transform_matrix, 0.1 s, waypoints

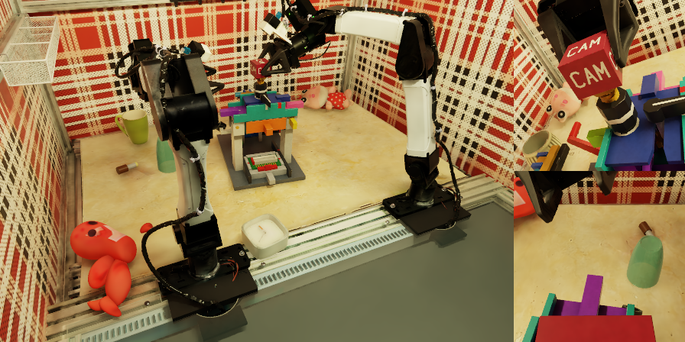R 356 13 315, -1 92 -40, 100 1 0, 44. L 334 154 312, 16 -98 -9, -89 -10 -45, 50. Camera -517 394 640, 75 -32 -58, -39 -92 0
right matrix: -0.006 1.000 -0.013 0.356 0.399 0.014 0.917 0.013 0.917 0.000 -0.399 0.315; gripper: 0.044
left matrix: -0.433 -0.887 0.157 0.334 -0.153 -0.099 -0.983 0.154 0.888 -0.450 -0.092 0.312; gripper: 0.050

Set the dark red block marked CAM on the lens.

right matrix: -0.010 1.000 -0.003 0.357 0.394 0.006 0.919 0.014 0.919 0.008 -0.394 0.315; gripper: 0.000
left matrix: -0.423 -0.892 0.160 0.334 -0.155 -0.103 -0.983 0.154 0.893 -0.440 -0.095 0.312
